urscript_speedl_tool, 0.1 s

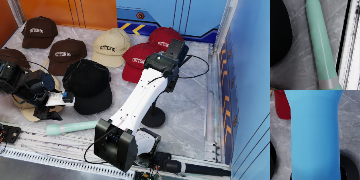R 82 656 623, -7 79 60, 92 28 -27, 39. L -279 752 556, 44 89 16, -1 18 -98, 55. Camera 881, 0 75 66, 100 0 0

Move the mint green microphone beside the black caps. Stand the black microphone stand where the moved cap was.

speedl(in_tool([-0.074, -0.046, -0.023, 0.38, -0.20, -0.42]), a=5) # right
rq_move(204) # right
speedl(in_tool([0.078, -0.066, 0.022, 0.24, 0.35, 0.56]), a=5) # left
rq_move(96) # left
